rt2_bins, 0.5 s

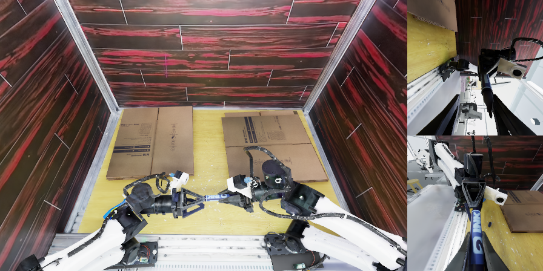R 109 -35 244, 1 95 -31, 100 -1 1, 18. L 102 36 226, -2 -100 -3, 3 -3 100, 54. Camera -120 35 874, 61 -3 -79, -6 -100 -1

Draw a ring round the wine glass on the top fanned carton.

0 127 128 129 129 128 128 255 128 114 127 130 130 127 107
